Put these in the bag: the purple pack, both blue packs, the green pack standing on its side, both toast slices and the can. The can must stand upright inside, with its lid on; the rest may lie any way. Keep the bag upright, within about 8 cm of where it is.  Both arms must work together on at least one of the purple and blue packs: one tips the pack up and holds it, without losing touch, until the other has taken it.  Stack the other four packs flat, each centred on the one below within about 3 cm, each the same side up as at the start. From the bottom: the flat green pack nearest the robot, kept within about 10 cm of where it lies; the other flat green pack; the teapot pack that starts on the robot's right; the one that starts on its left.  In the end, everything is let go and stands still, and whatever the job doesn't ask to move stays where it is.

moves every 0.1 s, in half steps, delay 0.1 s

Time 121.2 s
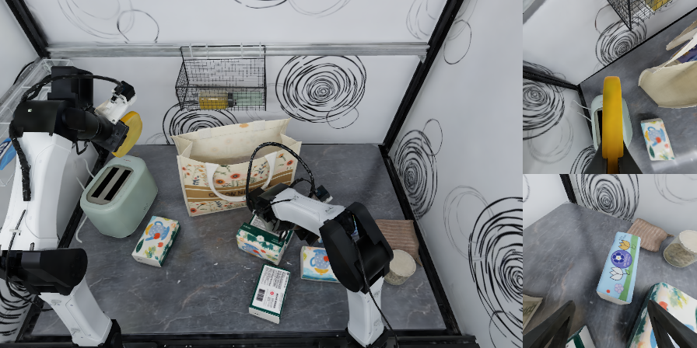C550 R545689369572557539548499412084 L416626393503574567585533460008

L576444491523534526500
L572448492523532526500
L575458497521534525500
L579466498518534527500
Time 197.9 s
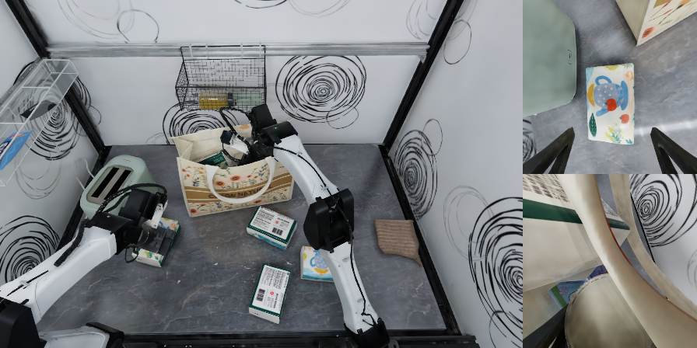C550 R490677417461583540533471590078 L425692355492590543595521476094

R500506498
R500504498
hold
hold
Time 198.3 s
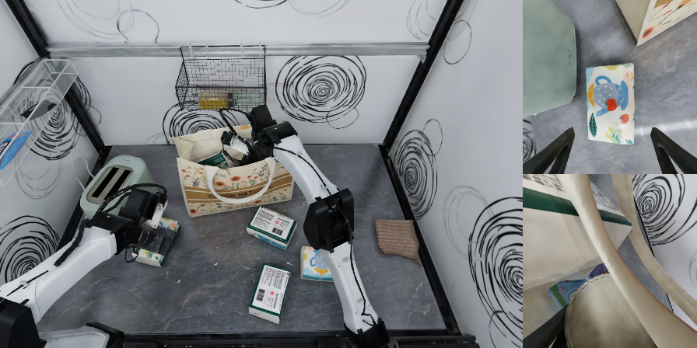C550 R490678417462583540533472590078 L425692355492590543595521476094

R501502496495500503490
R502504492491502504490
R505506489488502507490
R505508487486502509490
R505508489486502509515
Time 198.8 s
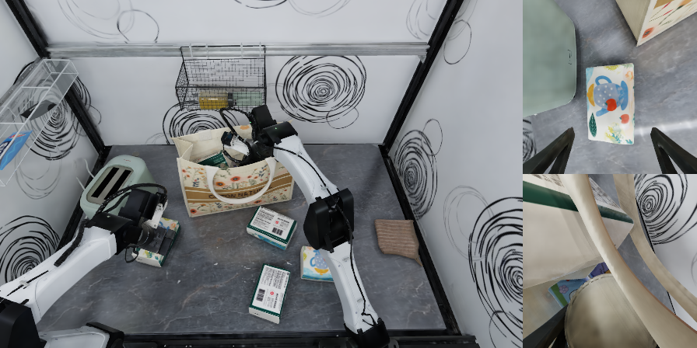C550 R491679416462584539533473590078 L425692355492590543595521476094

R503508488488502505515
R498506489491500504511
R494502490493500504500
R494502490493500504500
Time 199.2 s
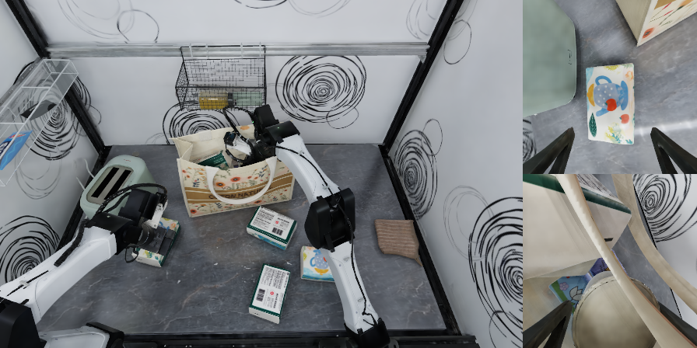C550 R492679416461584537534476591092 L425692355492590543595521476094

R494502492492500506500
R493486494499500506500
R495470497505500505500
R488454497512502503500
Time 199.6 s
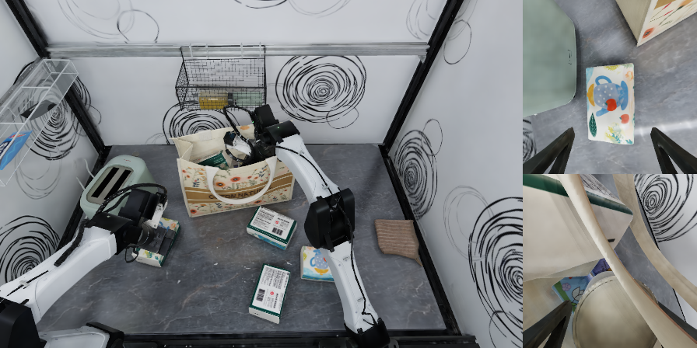C550 R492679415460585536535478591092 L425692355492590543595521476094

R478440497516504502500
R476418496516510512500
R474396496513514522500
R477378493508520535500
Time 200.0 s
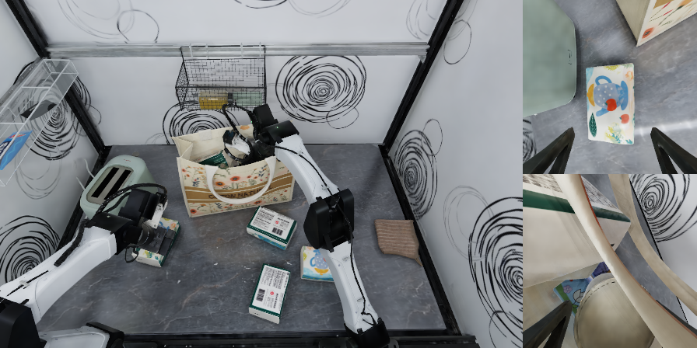C550 R490678415460584537539479590092 L425692355492590543595521476094

R481360492506524545500
R487346485505526548500
R490334483509526549500
R501322469513524542500
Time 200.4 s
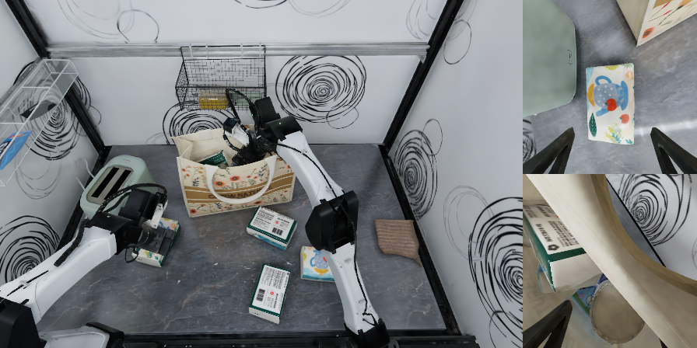C550 R488667413452578540551488585092 L425692355492590543595521476094

R506360477513516530500
R516358469517514525500
R524358452516514518500
R530346435517514516500
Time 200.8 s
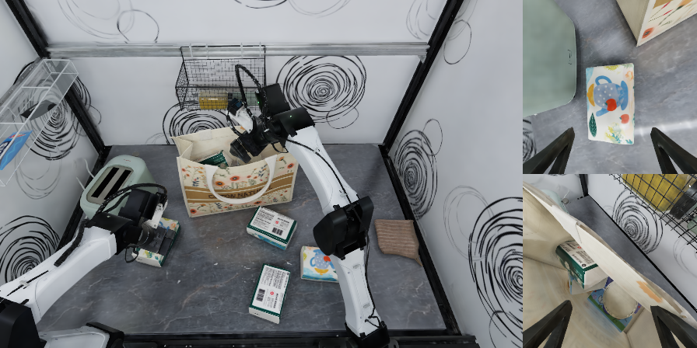C550 R488649409445570546559494580092 L425692355492590543595521476094

R525370446518512512500
R531364439520512513500
R532364434520514513500
R525398448517510508500
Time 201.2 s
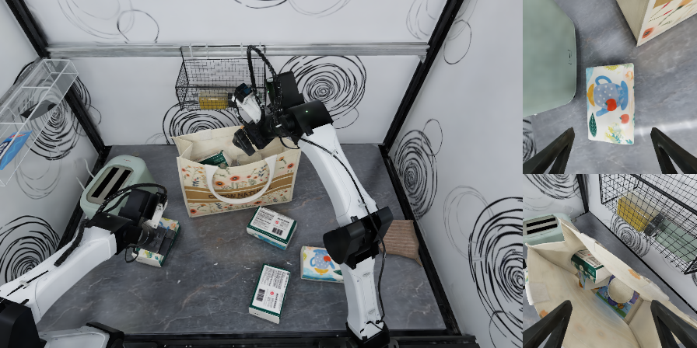C550 R492633401443564551564495577092 L425692355492590543595521476094

R517426465513508505500
R508450481512506503500
R506464491510506500500
R503464495512504501500
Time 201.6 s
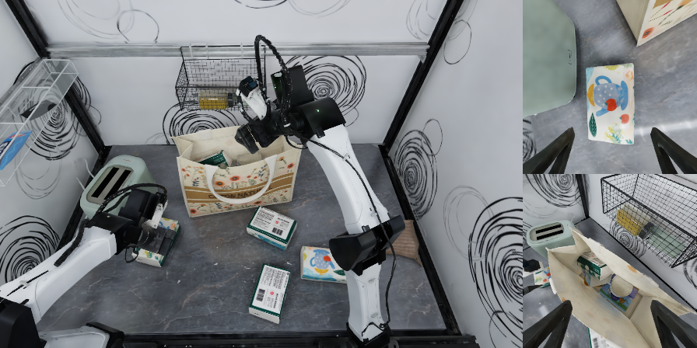C550 R495626396444563553566495575092 L425692355492590543595521476094

R501462496514504501500
R501466496512502503500
R503468497512502503500
R504470499509502504500
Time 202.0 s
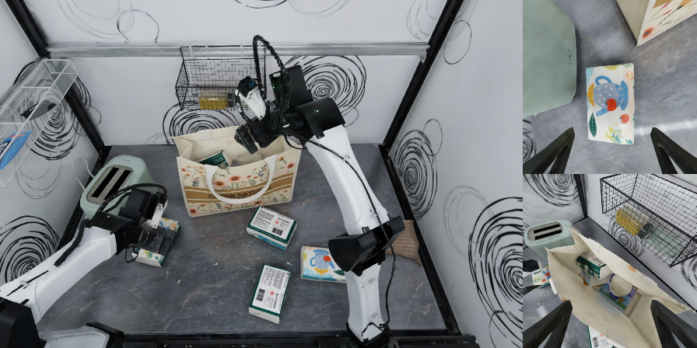C550 R494625396445562555566493574092 L425692355492590543595521476094

R502476499507500504500
R500492500
R498504501
R500508502
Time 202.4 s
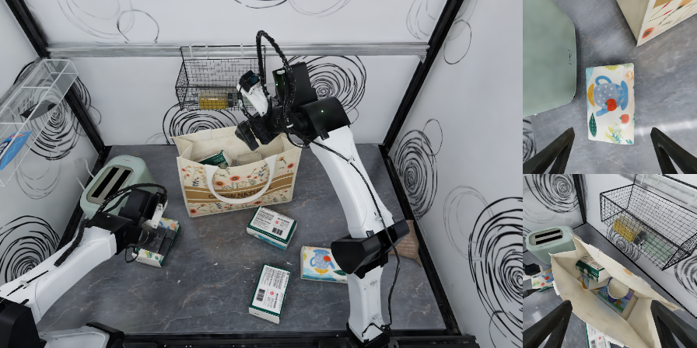C550 R495620396444558558567491574092 L425692355492590543595521476094

R500508502
R500506500
R500504500
R500504500
R500504500
R500504500
R500504500
R498504500
R498504500
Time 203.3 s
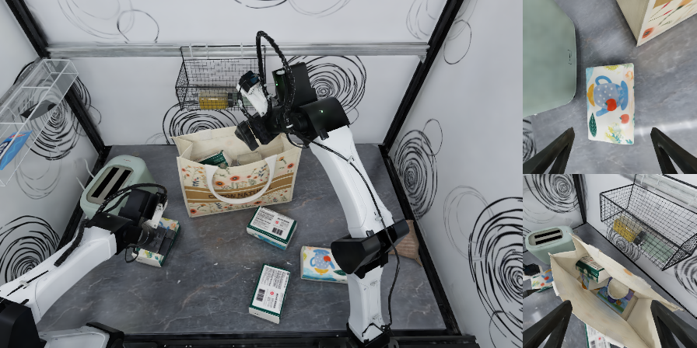C550 R495621396444559558567491574092 L425692355492590543595521476094

R498504500
R500506502
R500506502
R500506502
R521520489496498499500
R543534473490494498500
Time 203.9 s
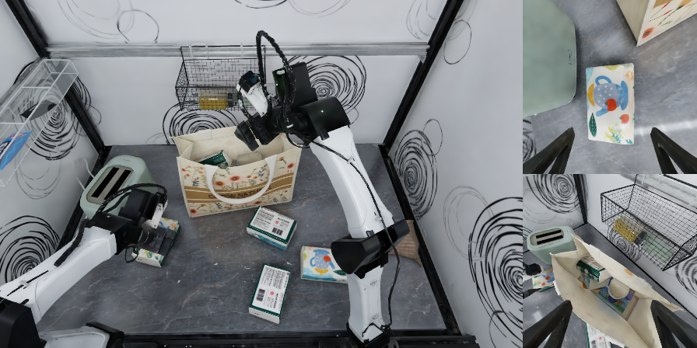C550 R495621395443559557567492574092 L425692355492590543595521476094

R563536459490492498500
R568512456499492504500
R562506453504490507500
R554510453504488507500
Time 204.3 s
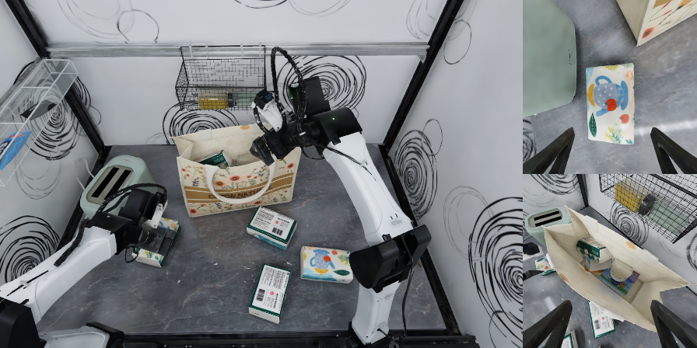C550 R505632390445567550566499575092 L425692355492590543595521476094

R549524458503486507500
R544538463501486506500
R542546463501486506500
R533552467501484506500
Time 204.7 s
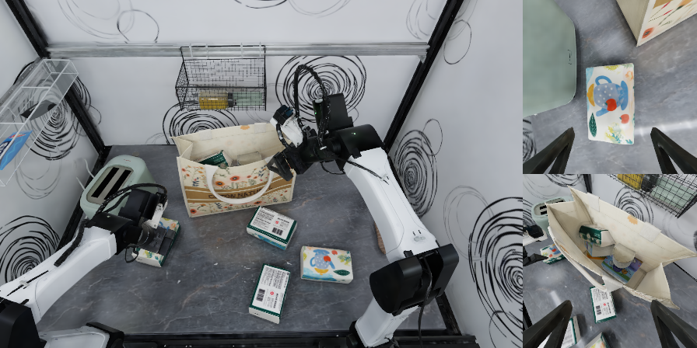C550 R515639383442568545563503577092 L425692355492590543595521476094

R527554472502484509500
R521558474504484509500
R516564477502484509500
R513564480504484509500
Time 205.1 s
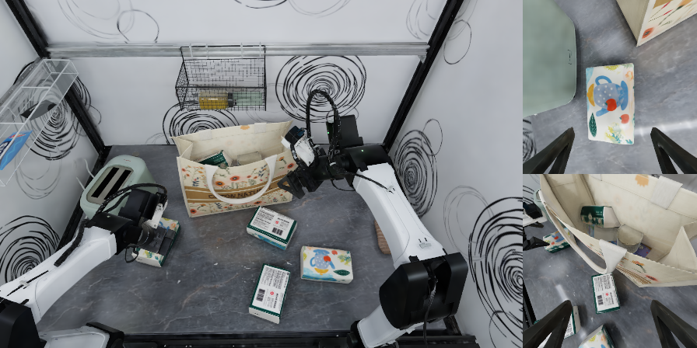C550 R521652378438568538559509580092 L425692355492590543595521476094

R510562484504484509500
R510566482504484509500
R508566483504486511500
R508568483504486511500
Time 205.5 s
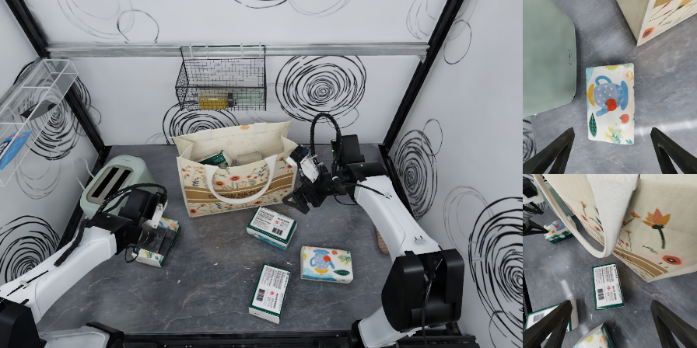C550 R524667375434568532554515583092 L425692355492590543595521476094

R506568485504486511500
R503572486504486511500
R501572488504486511500
R500558490502488509500
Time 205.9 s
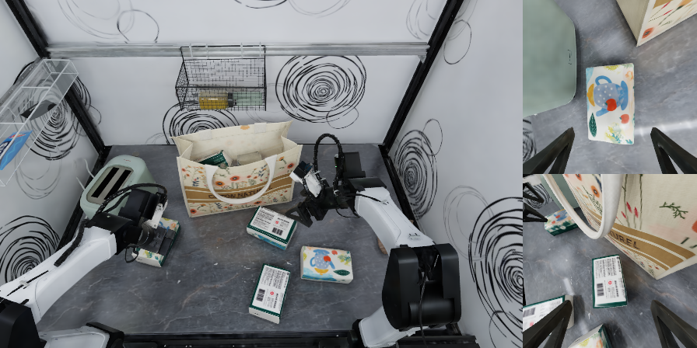C550 R525679372430565528550518585092 L425692355492590543595521476094

R496548493500488508500
R493540494503490507500
R492542492500490508500
R493544488497492505500
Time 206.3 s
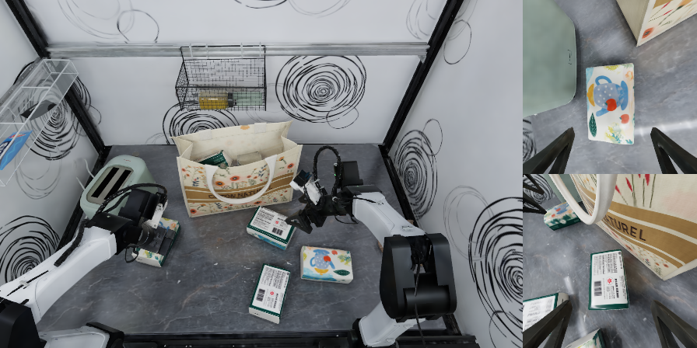C550 R525685372427564526546518587092 L425692355492590543595521476094

R494536490497494505500
R494530490497494505500
R495528488497494505500
R495528488497494505500
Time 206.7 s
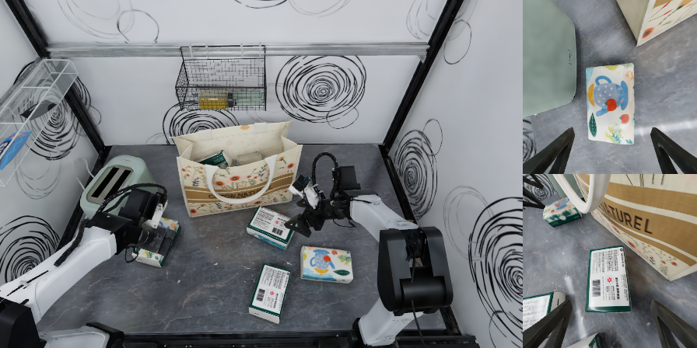C550 R525689372426563524544519588092 L425692355492590543595521476094

R497530487495496505500
R497528487495496505500
R497522487495496505500
R497516487497496503500
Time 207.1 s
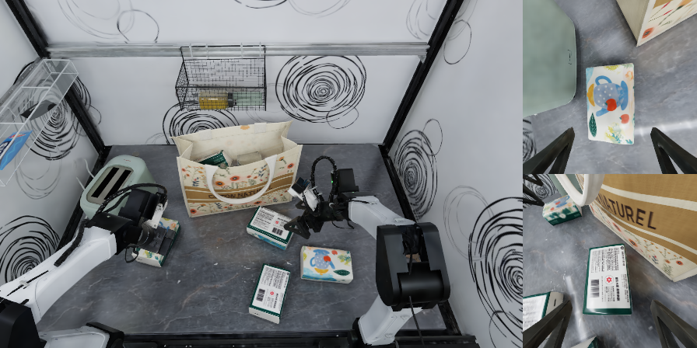C550 R524692372425562523543520588092 L425692355492590543595521476094

R499512487
R499512485
R499512485495498503500
R500512484495498503500
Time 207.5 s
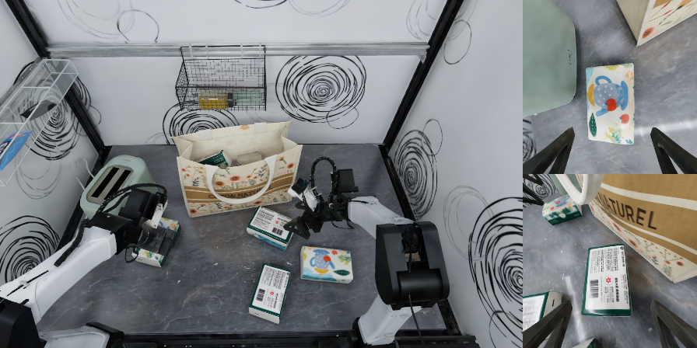C550 R524692372425562523543519588092 L425692355492590543595521476094

R499508487495498503500
R500504492
hold
hold
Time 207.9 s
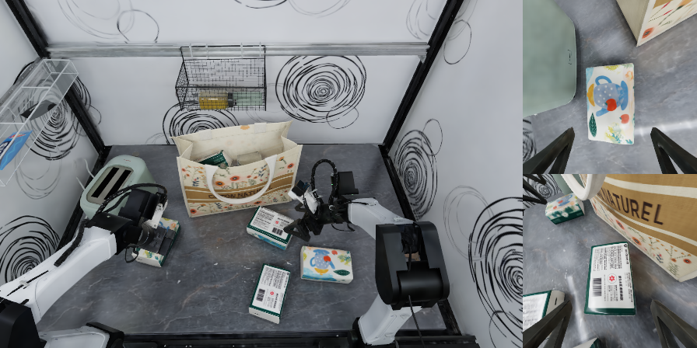C550 R524693371424561521541521589092 L425692355492590543595521476094

R500504498
R500504498
R500504498
hold
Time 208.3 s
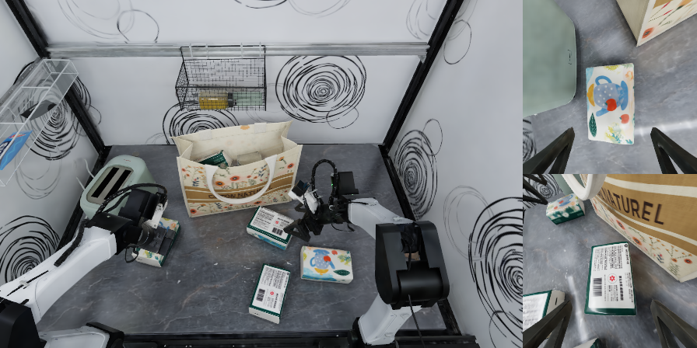C550 R524693371424561521541521589092 L425692355492590543595521476094

hold
hold
R483518502
R468536505500498500500
R461546507
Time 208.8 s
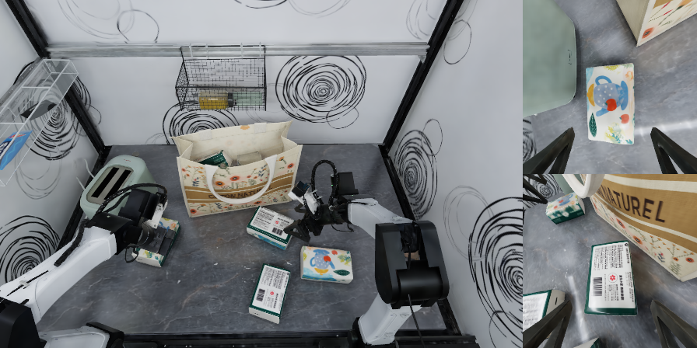C550 R523696370423561520541523588092 L425692355492590543595521476094

R460544511
R471532518
R482524524507504497500
R486520509503504497500
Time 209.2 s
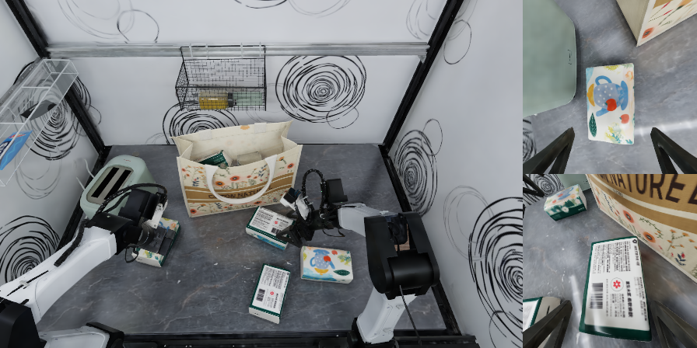C550 R518702370422560518539524589092 L425692355492590543595521476094

R486512497503504497500
R485504486505504497500
R482498481505504495500
R484490490509504496500
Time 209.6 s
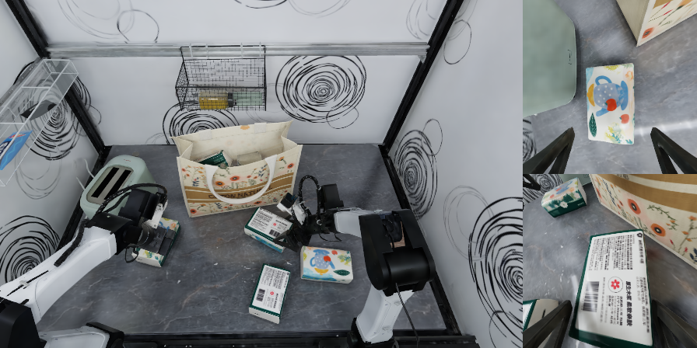C550 R516706366422561516538526589092 L425692355492590543595521476094

R487486501512504495500
R491494512518504494500
R492500517523504491500
R494500517523504491500
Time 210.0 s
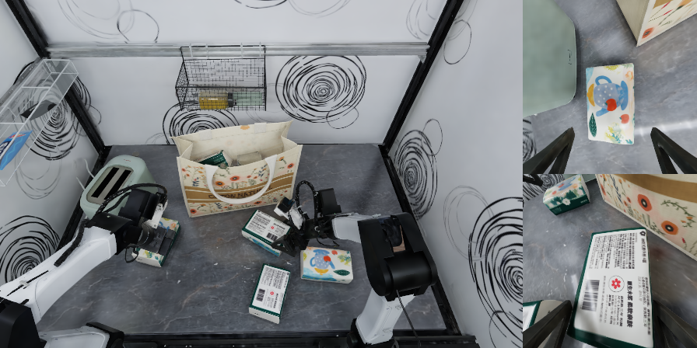C550 R514707365423561517538524589092 L425692355492590543595521476094

R495504519523506489500
R497506522524506487500
R497510522526506486500
R499508522524508487500
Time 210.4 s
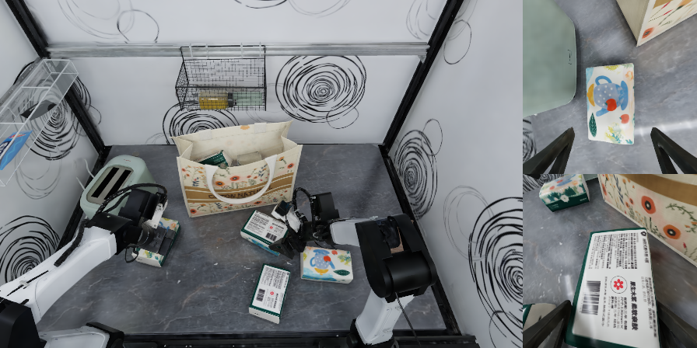C550 R513708365423561521538516591092 L425692355492590543595521476094

R501506521524508487500
R503504521524508487500
R503500521519506488500
R504496519515506489500
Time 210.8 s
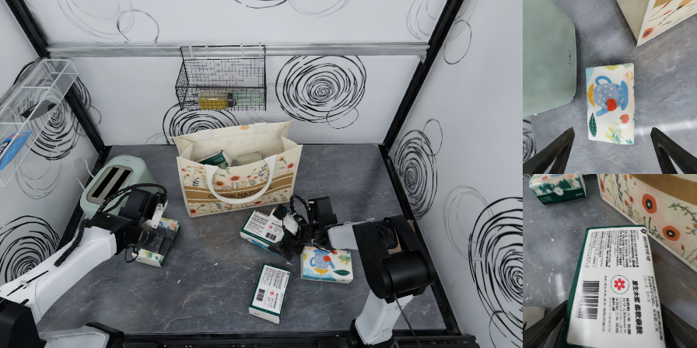C550 R513710366426562526539508592092 L425692355492590543595521476094

R502492519512504493500
R502492517512504495500
R500490516512504495500
R499490514511504496500
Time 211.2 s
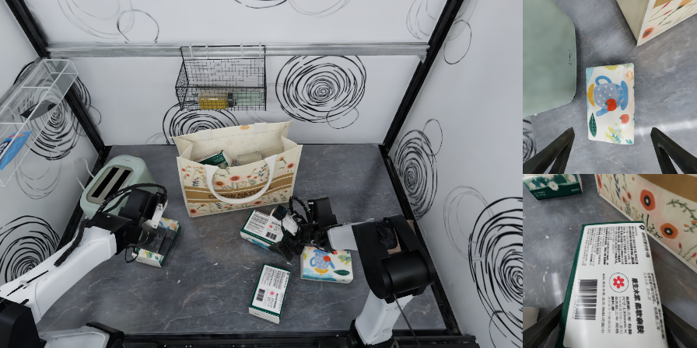C550 R513711366428563528540506591092 L425692355492590543595521476094

R500490510509502498500
R500488508506502499500
R499490506
R500494502
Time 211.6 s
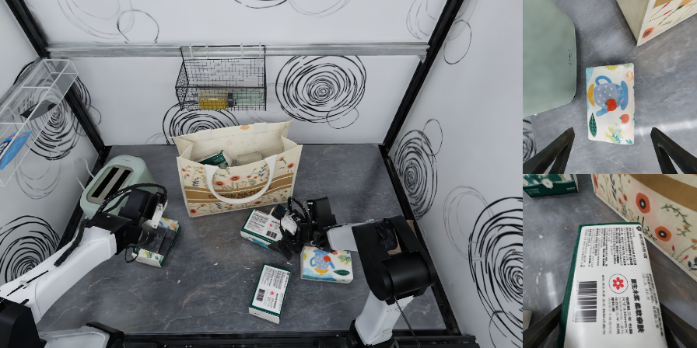C550 R513710368429564531542501591092 L425692355492590543595521476094

hold
hold
hold
R499500498498498501495
R499500498498498501495
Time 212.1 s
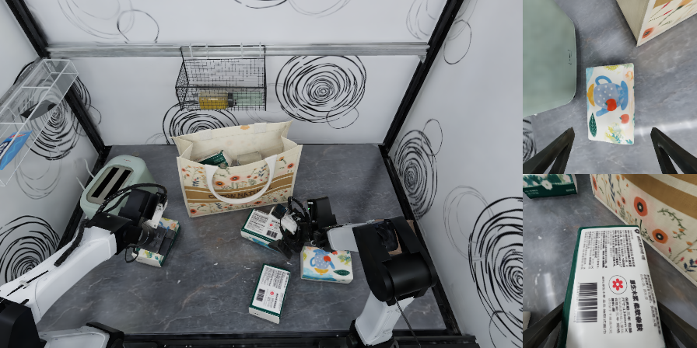C550 R513709368429563532542500591091 L425692355492590543595521476094

R499500498500498502490
R499500498498500501490
R499500498498500501490
R499500498500498502490
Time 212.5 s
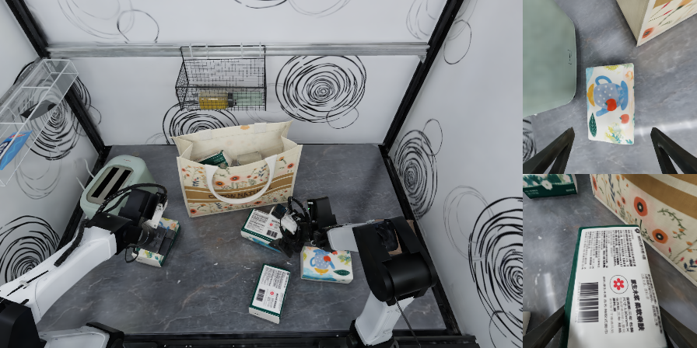C550 R513709368429563532542500591082 L425692355492590543595521476094

R499500498500498502490
R499500498500498502495
R499500498498500501495
R499470498498500501495
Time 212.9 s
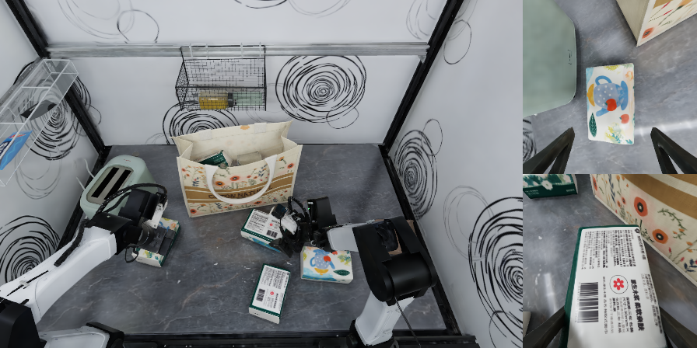C550 R513709368429563532542501591081 L425692355492590543595521476094

R500438500500500500505
R503414478496498499500
R505400462497496497500
R506420438495496497500
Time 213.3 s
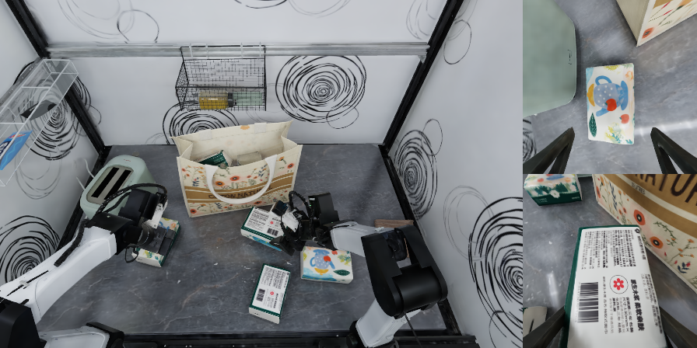C550 R514701366429563531542501591081 L425692355492590543595521476094

R509448420491496496500
R507470411487496493500
R508484405487496493500
R506486405489498493500
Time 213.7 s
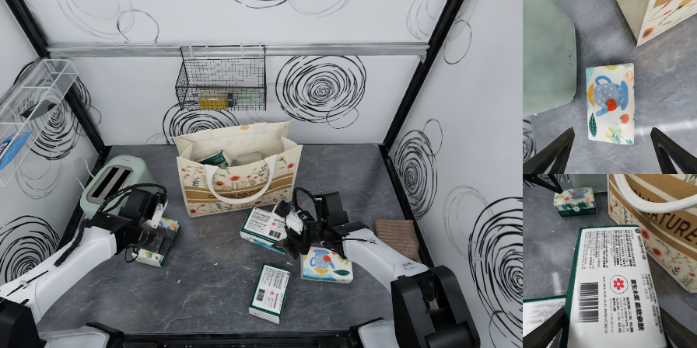C550 R514689354428563529538501592081 L425692355492590543595521476094

R507486411493500496500
R508490414495502497500
R508494415497502497500
R508498415497502495500
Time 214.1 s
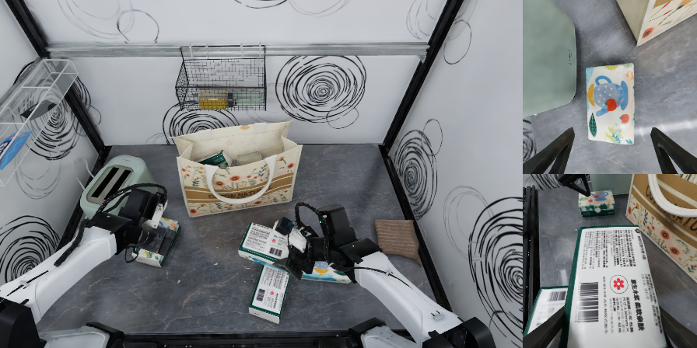C550 R514685340427562527535501594081 L425692355492590543595521476094

R509504418497502495500
R510512422497504495500
R513518429497506495500
R513518452495508495500
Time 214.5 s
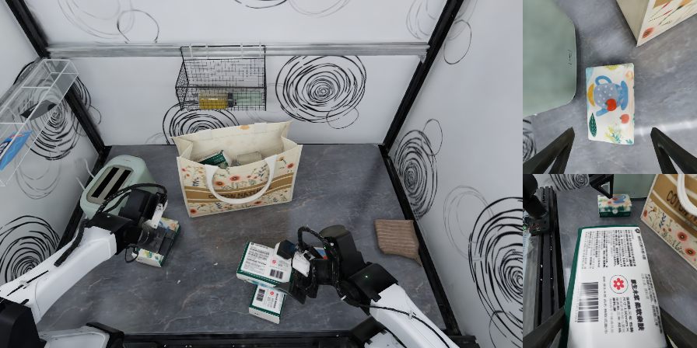C550 R514683325424561525530499595081 L425692355492590543595521476094

R513530480496510493500
R510540500496512493500
R507550504497510493500
R504536509503508497500
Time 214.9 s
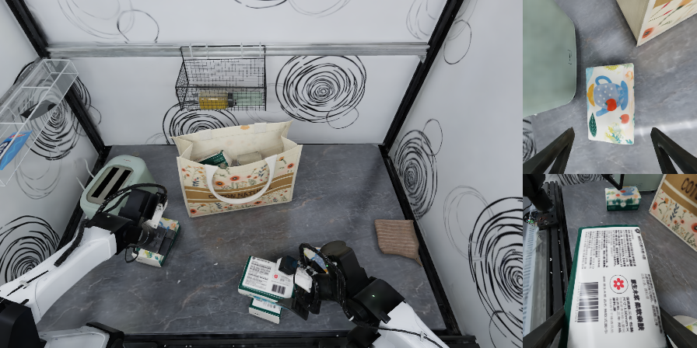C550 R515690318426564522531502595081 L425692355492590543595521476094

R500516516508508500500
R497502520510508502500
R495500519510506502500
R498504518508506502500
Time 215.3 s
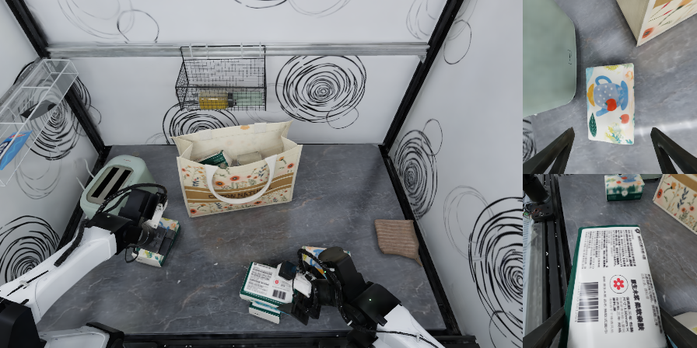C550 R515693318426564523532502595081 L425692355492590543595521476094

R498508518508506502500
R498512516508506502500
R498508516508506502500
R498500518508506502500
